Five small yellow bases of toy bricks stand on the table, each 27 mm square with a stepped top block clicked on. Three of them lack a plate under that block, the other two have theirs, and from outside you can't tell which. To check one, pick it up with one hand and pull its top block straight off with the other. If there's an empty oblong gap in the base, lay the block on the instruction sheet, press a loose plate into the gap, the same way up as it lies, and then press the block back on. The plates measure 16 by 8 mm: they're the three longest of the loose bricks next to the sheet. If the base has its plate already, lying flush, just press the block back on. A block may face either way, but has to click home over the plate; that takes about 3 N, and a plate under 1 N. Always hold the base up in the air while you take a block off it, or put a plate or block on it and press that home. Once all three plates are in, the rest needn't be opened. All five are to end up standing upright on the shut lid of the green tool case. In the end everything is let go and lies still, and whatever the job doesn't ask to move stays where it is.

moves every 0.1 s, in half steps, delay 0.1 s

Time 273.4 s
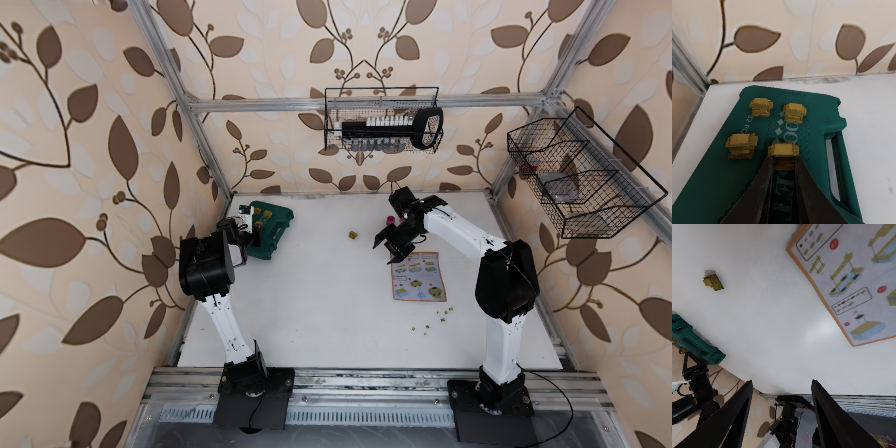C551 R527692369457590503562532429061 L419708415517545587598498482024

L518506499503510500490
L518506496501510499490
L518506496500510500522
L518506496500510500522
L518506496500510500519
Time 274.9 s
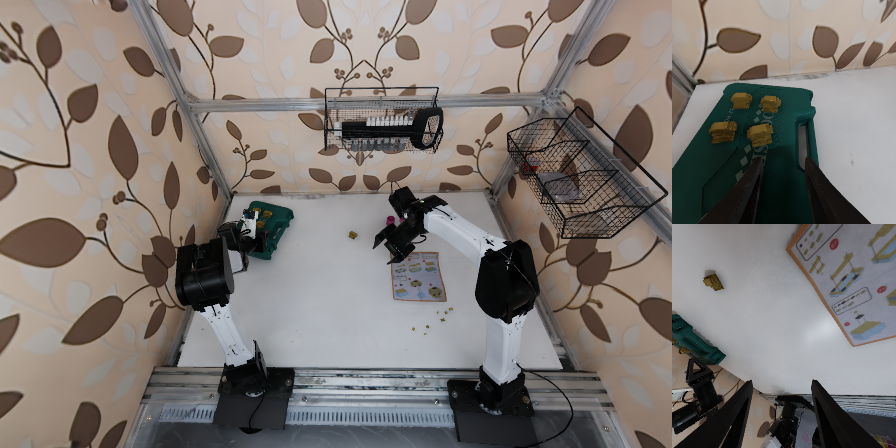C551 R527692369457590503562532429061 L429703407526546585596498472045

L582480502503508500500
L572474506504504502500
L569470509507500502500
L542468510507496502500
L544468511508496500500
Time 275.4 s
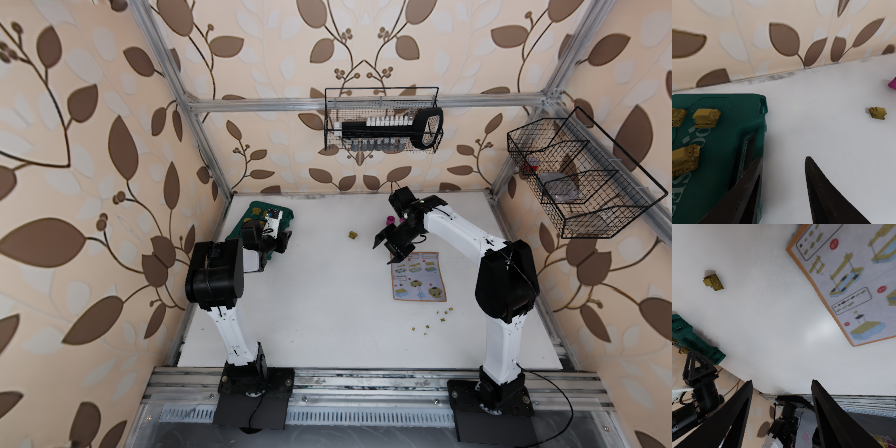C551 R527692369457590503562532429061 L449705406536548580592497461045

L546468514508496500500
L562470516510498499500
L548472515510498499500
L545478518510496499500
L548488521508496500500
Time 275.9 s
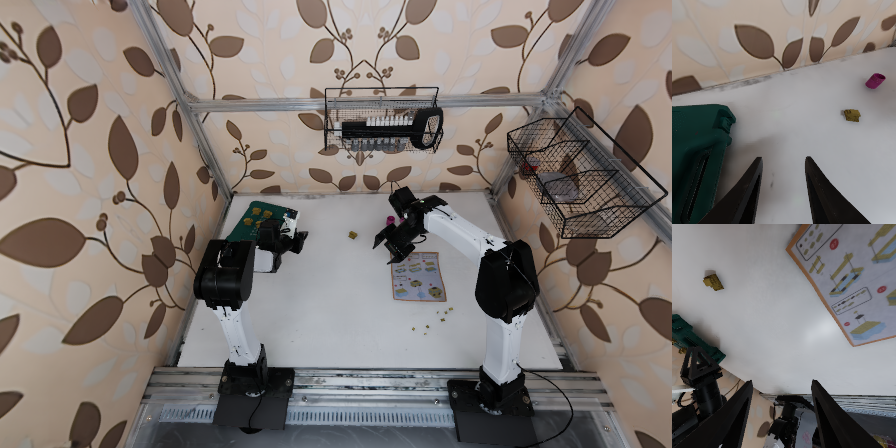C551 R527692369457590503562532429061 L463704405541547578589498455045

L560496523507498499500
L549490523507498499500
L547484530510496499500
L550482532511496497500
L564488533511498497500
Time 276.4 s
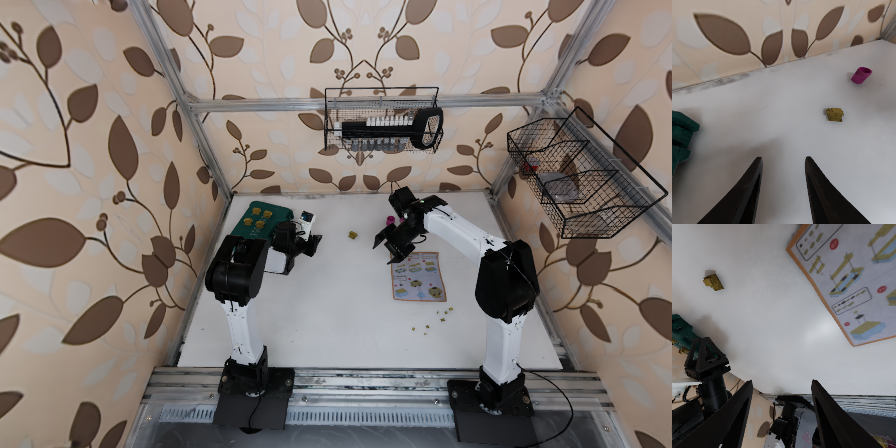C551 R527692369457590503562532429061 L475709405544549576587498451045

L552488525510498496500
L550486527510498496500
L553484530510496496500
L563486534511498497500
L554484528510498496500
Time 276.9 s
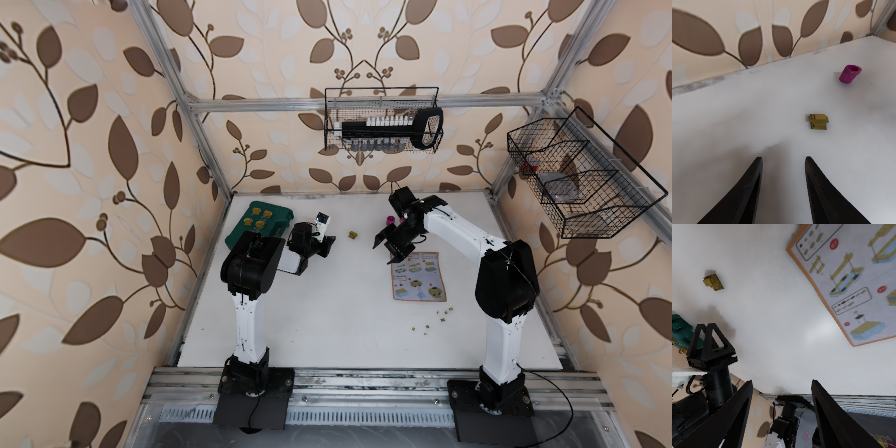C551 R527692369457590503562532429061 L489713406549548573583499445045

L545486527509496497500
L532484528507494496500
L530482529510494496500
L528482526507494496500
L523482525507494496500
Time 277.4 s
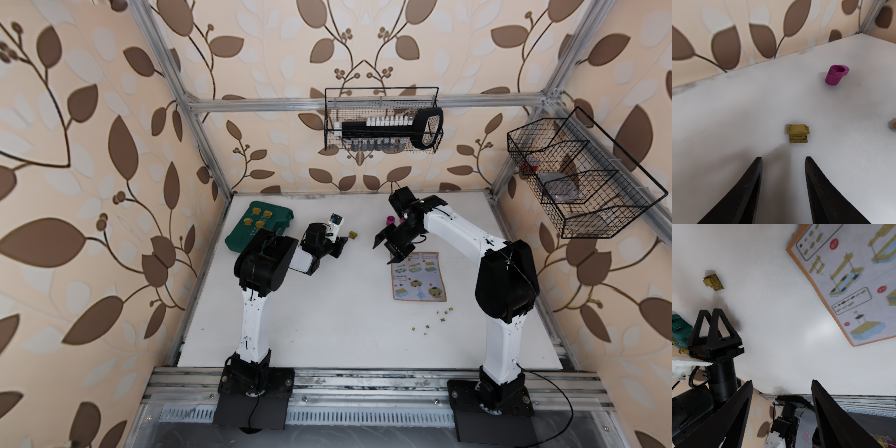C551 R527692369457590503562532429061 L499715406552548571581499441045

L516480526507494496500
L513480526507494496500
L514482523507492496500
L514482523507492496500
L516482523507494496500
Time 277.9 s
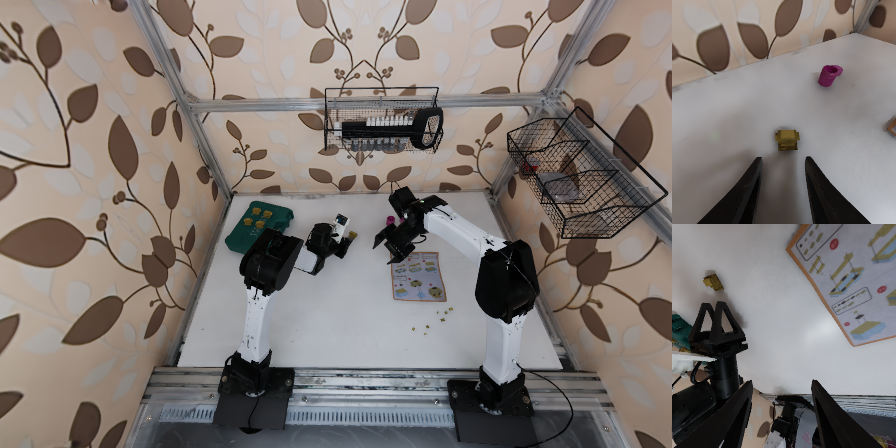C551 R527692369457590503562532429061 L503716406553548570580499440045

L508478526507492496500
L502474526507492496500
L498474524507492496500
L498476524507492496500
L498474524507492496500
L496474525507490496500
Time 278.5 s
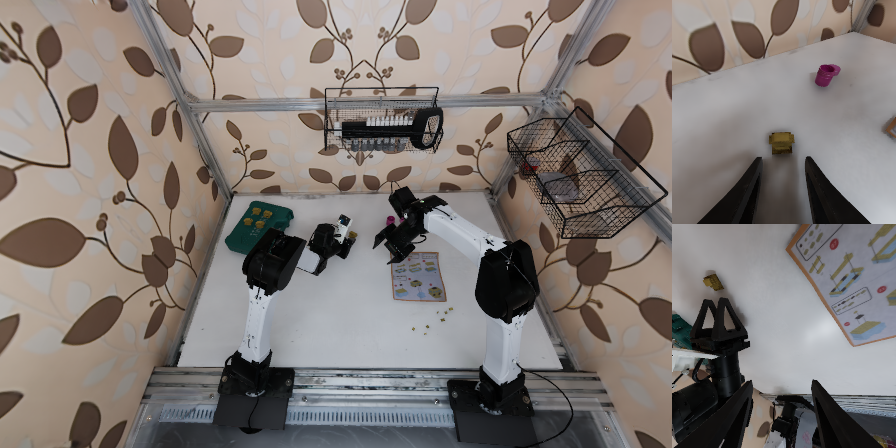C551 R527692369457590503562532429061 L505716406554548570580499439045

L497478520506492497500
L495486513504494499500
L497494506
L500496503
L501496501
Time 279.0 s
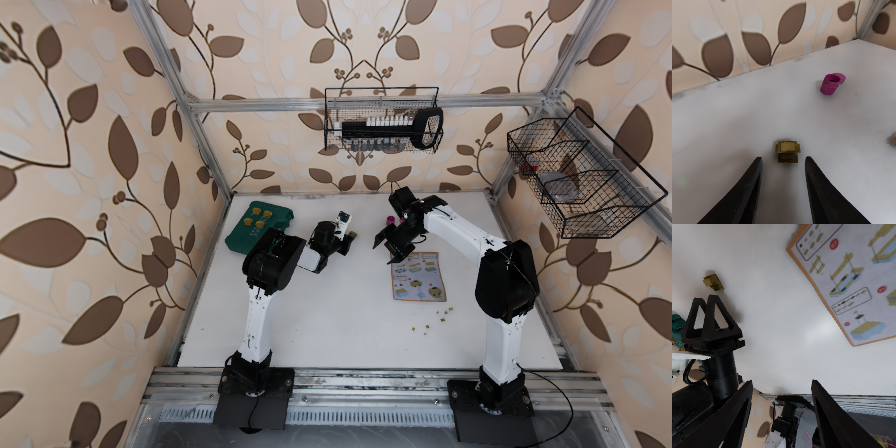C551 R527692369457590503562532429061 L504714409551545573582500442045

L501496501
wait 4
L507510502
L511518506500498500500
L515524507
L514530503
L508524500
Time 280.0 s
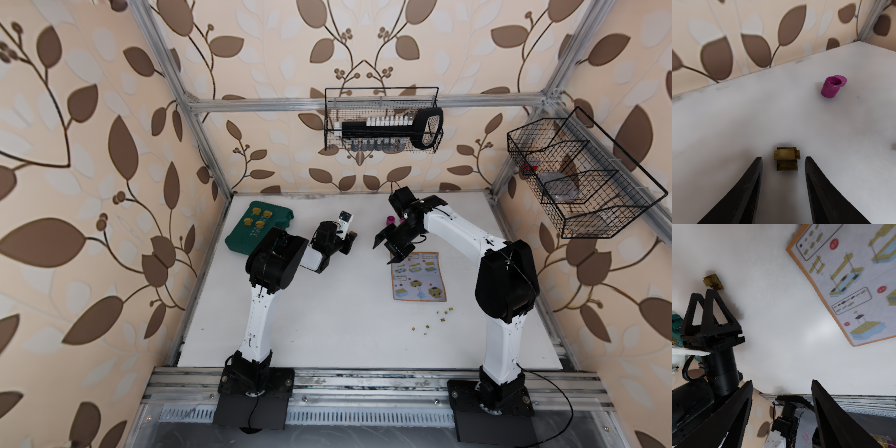C551 R527692369457590503562532429061 L506716410551545573582500443045

L503520500
L501520501
L500524500
L500526500
L499520499
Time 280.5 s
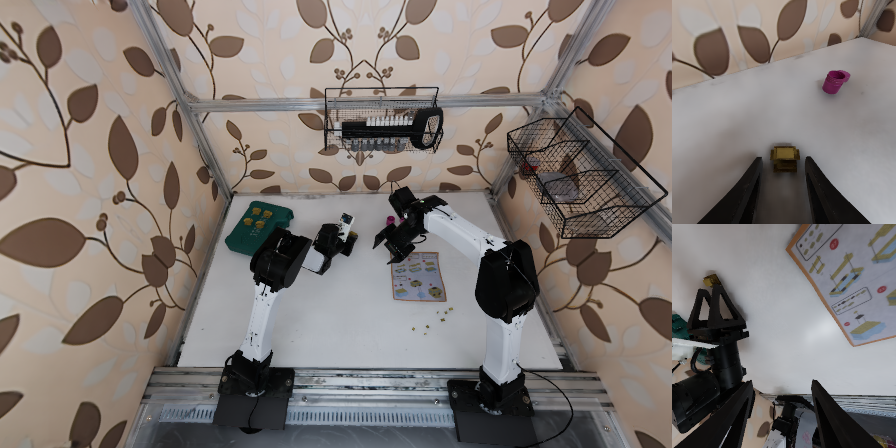C551 R527692369457590503562532429061 L507719410551545573582500443045

L500512500
L500506500
L500506500
L500508497
L500508497
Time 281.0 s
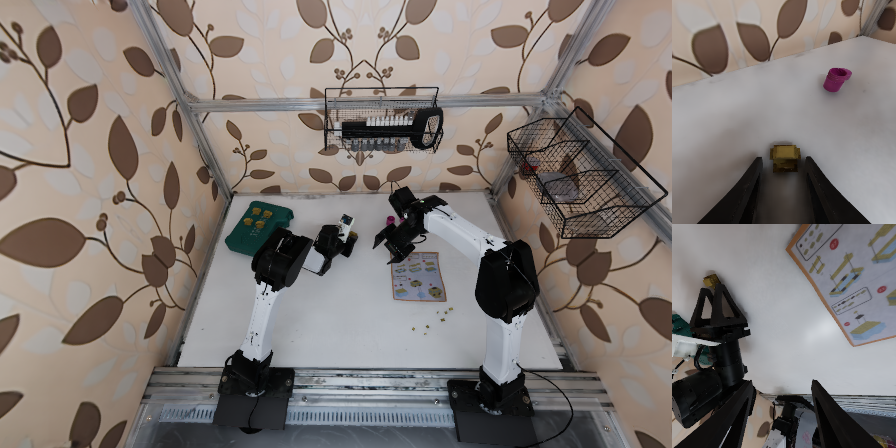C551 R527692369457590503562532429061 L507720411551544574582500443045

L500510497
L500508497
L500506497
hold
hold
hold
L500498497
L500496497
L500498497
L500500497
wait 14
L499498499500498500460
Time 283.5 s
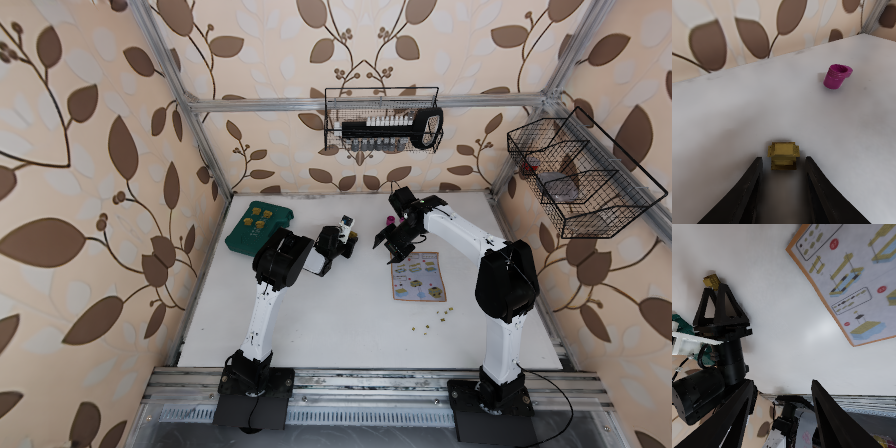C551 R527692369457590503562532429061 L507721410551545573582500443045

L499498499500498500460
L500498500500498500476
L500498500500500500476
L500496500500500500476
hold
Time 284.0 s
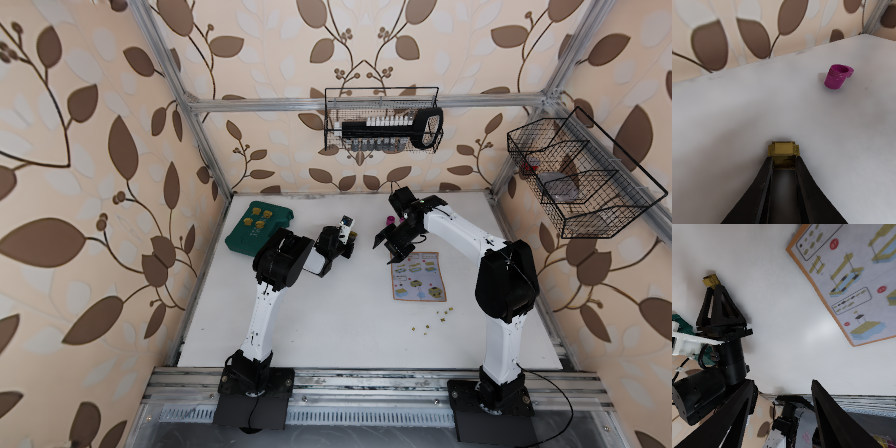C551 R527692369457590503562532429061 L507721410550545574583500444024

L473486498500496500490
L444476496500492500490
L419466496500488500490
L435466507501490499490
L436458511504490499490
L436456505504492499490
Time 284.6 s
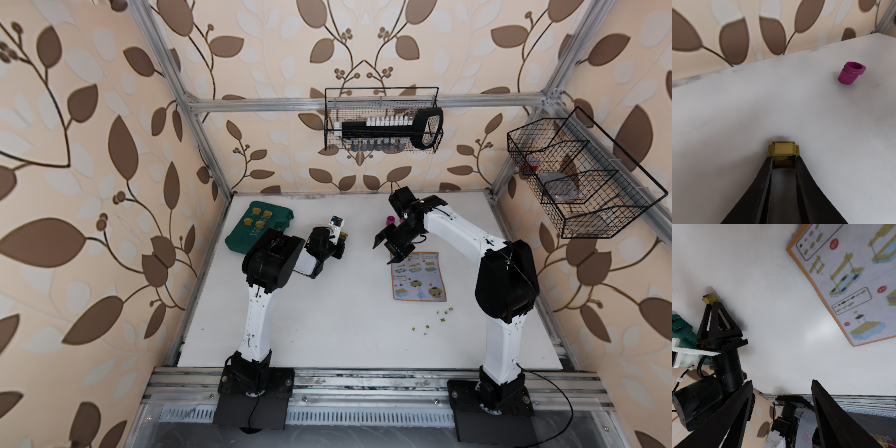C551 R527692369457590503562532429061 L495718409544546577587500450024

L424456498503492500490
L443462501504494499490
L440462504504494499490
L439464500503496500490
L427460495503494500490
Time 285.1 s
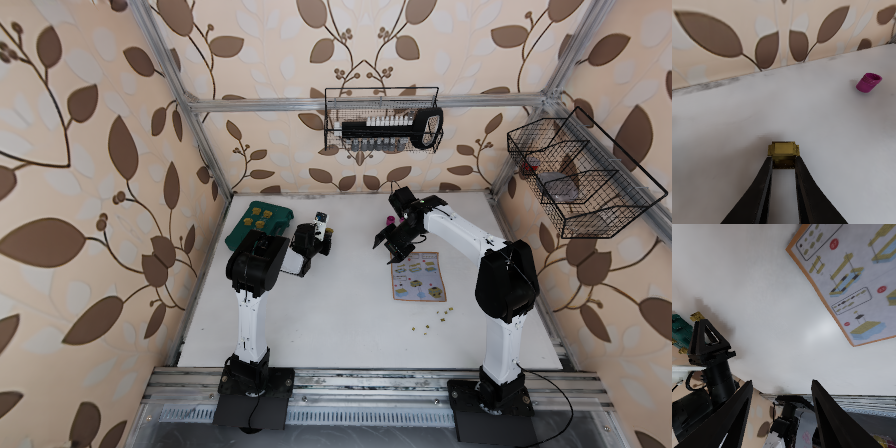C551 R527692369457590503562532429061 L484713408539546580590499456024

L445464500
L441462501503496500490
L439466497501498501490
L427464492501496501490
L444470496
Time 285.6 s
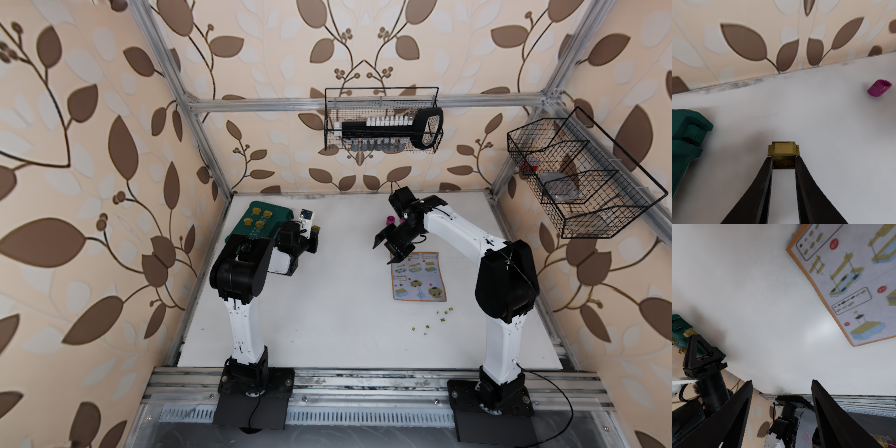C551 R527692369457590503562532429061 L469706407533546583593498463024

L442474497501498501490
L439480494501498501490
L427480492499496501490
L411480493501492501490
L412484495501494501490
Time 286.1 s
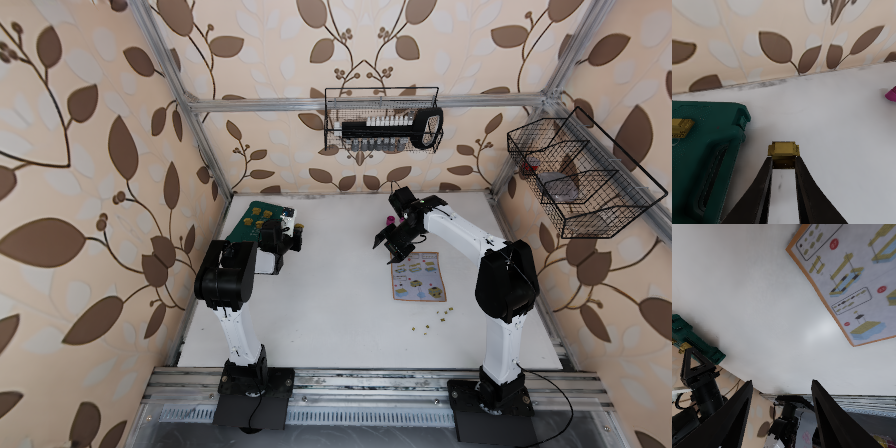C551 R527692369457590503562532429061 L456703407528545585595498469024

L415494492501496501490
L448498494
L449496493501500501490
L442494494501500501490
L425494494503498500490
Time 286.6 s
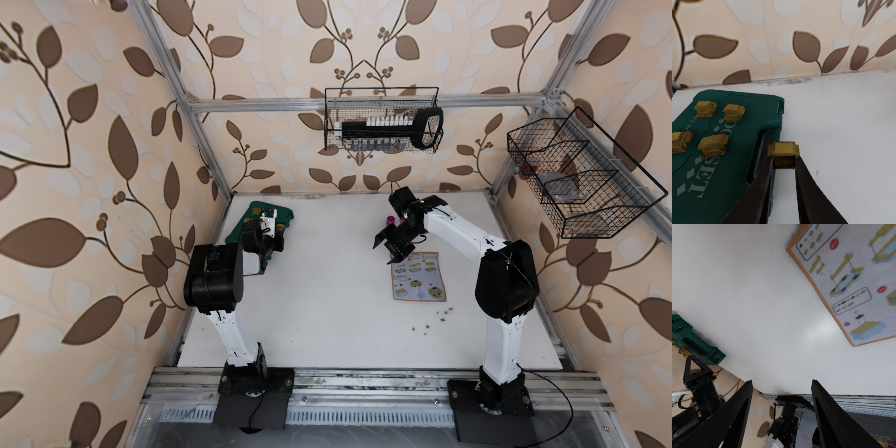C551 R527692369457590503562532429061 L440703406522546586597498477024

L439492497
L442492497504498502490
L442494497503500503490
L425494497503498503490
L439494500
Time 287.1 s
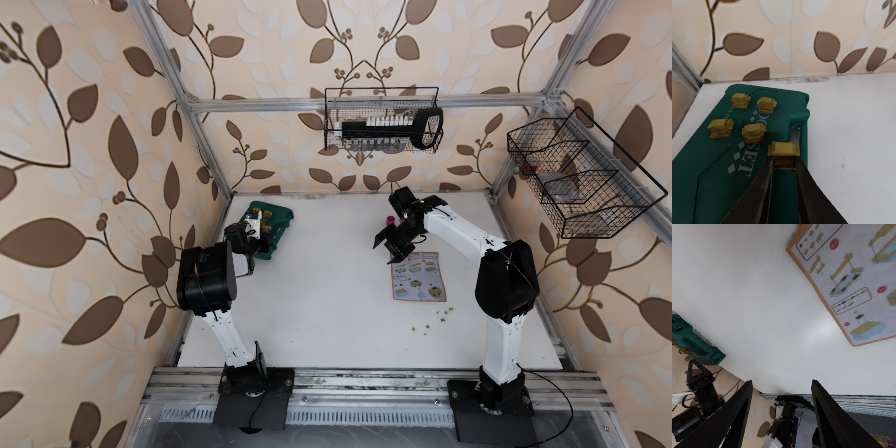C551 R527692369457590503562532429061 L424703405515546588599498484024

L439494503501498501490
L438494507504498502490
L422494508504498502490
L438500507
L469518508
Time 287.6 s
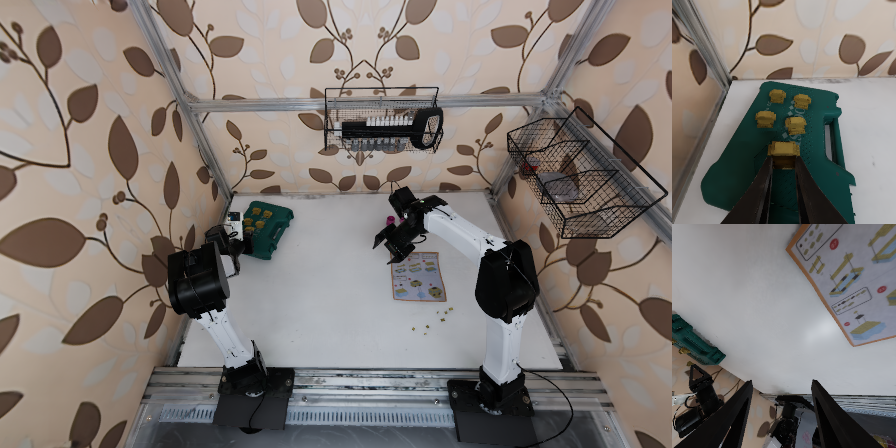C551 R527692369457590503562532429061 L409702403508545589600498492024

L497532508500506500490
L507536510500508500490
L504528510501508501490
L504516510506508503490
L505510509506508503490
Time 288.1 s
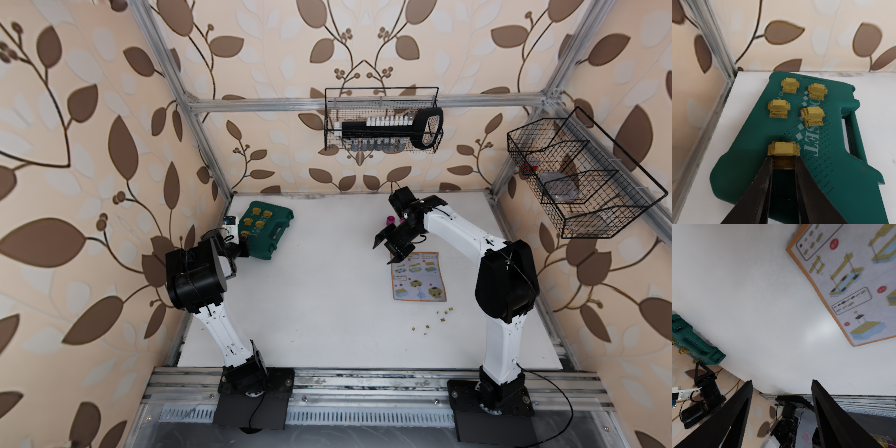C551 R527692369457590503562532429061 L408707403509547588600497492024

L505508509506506503490
L505508506504506502490
L505508506503506500521
L506510503501506501521
L506512503500506500519
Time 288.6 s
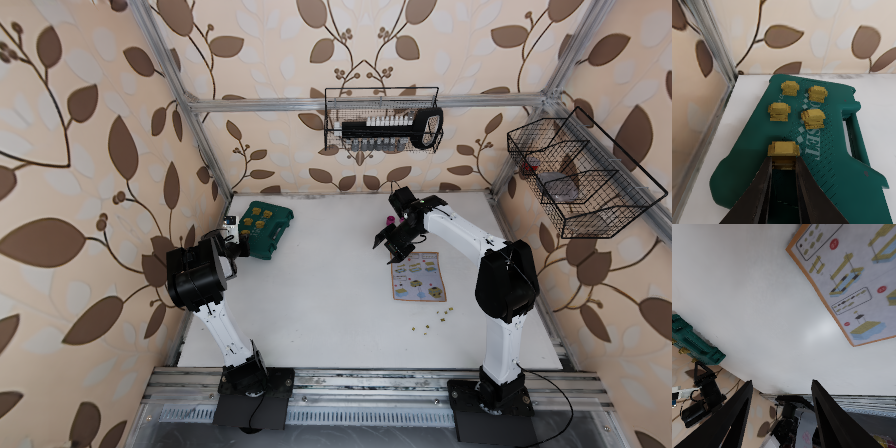C551 R527692369457590503562532429061 L408707404509545589600498491043

L506512503
L504510502
L503502503
L500488486
L496474473
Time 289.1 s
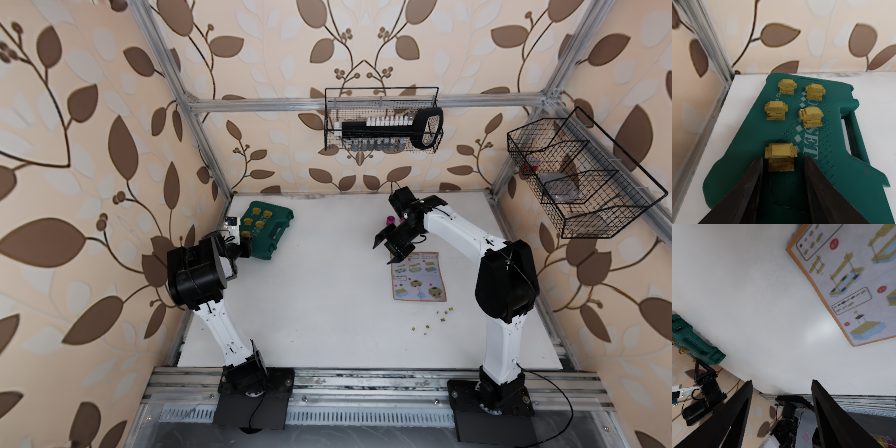C551 R527692369457590503562532429061 L409708404511544589599498489044

L493448446
L491424423
L484404413
L487404411
L498446436
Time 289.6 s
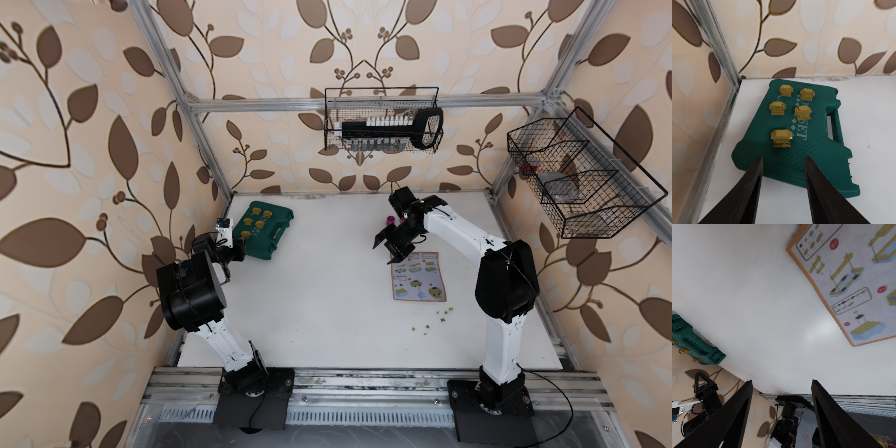C551 R527692369457590503562532429061 L407696394510543590599499489044

L505486459493502496500
L508514479490502495500
L507516485490500495500
L505508487494500497500
L502504490
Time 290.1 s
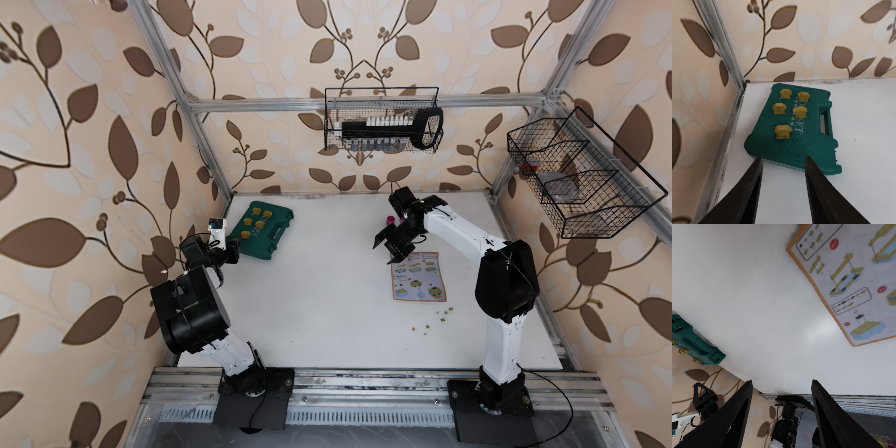C551 R527692369457590503562532429061 L407692388511544589599499488044

L500500492
L502496496
L501492499
L500490500
L499492501
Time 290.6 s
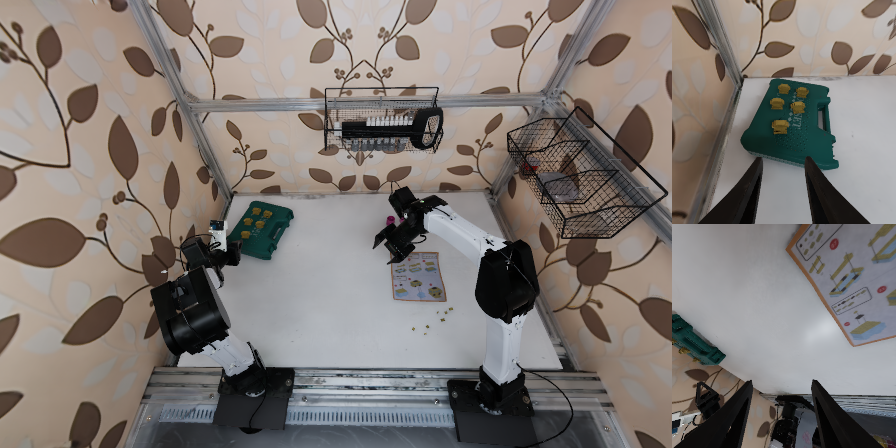C551 R527692369457590503562532429061 L407692387512545589599498488044

L499496501
hold
hold
hold
hold
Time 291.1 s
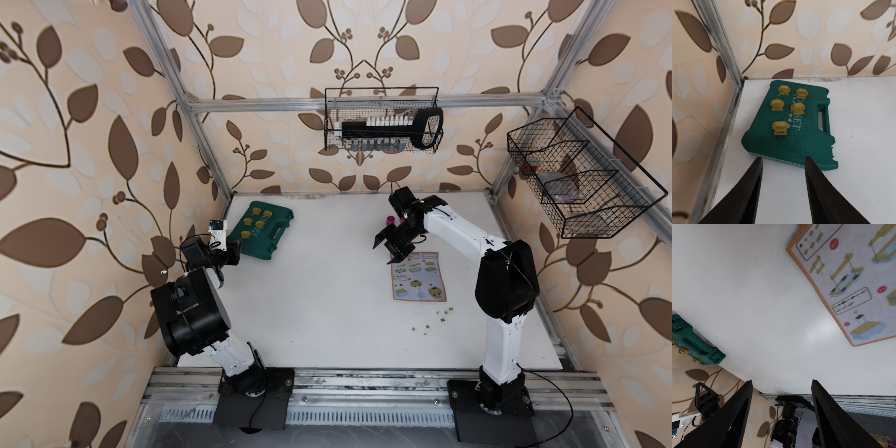C551 R527692369457590503562532429061 L407692387512545589599498488044

hold
hold
hold
hold
hold
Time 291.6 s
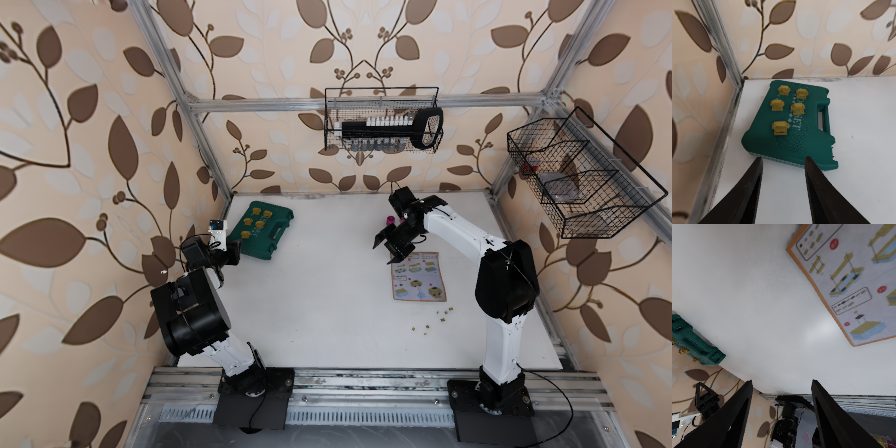C551 R527692369457590503562532429061 L407692387512545589599498488044

hold
hold
hold
hold
hold
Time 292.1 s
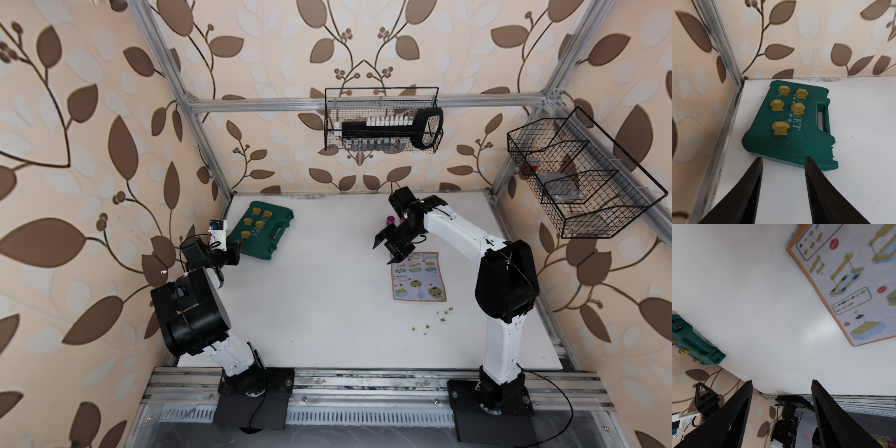C551 R527692369457590503562532429061 L407692387512545589599498488044

done
